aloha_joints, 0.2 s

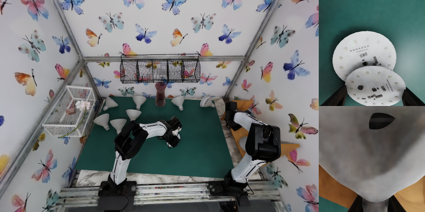R joints -8 102 67 -33 35 52, 369 -455 102, 22 -59 -77, -93 -36 1, 34. L joints -46 115 74 -33 7 -3, 286 -11 28, 12 -28 -95, -71 -69 11, 78. Camera -149 81 885, 66 0 -75, 0 -100 1
[-0.798, 2.010, 1.300, -0.573, 0.121, -0.047, 0.85, -0.137, 1.777, 1.168, -0.579, 0.609, 0.910, 0.37]

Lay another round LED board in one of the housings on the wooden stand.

[-0.789, 1.940, 1.333, -0.694, 0.135, 0.015, 0.76, -0.117, 1.680, 1.164, -0.577, 0.610, 0.829, 0.00]
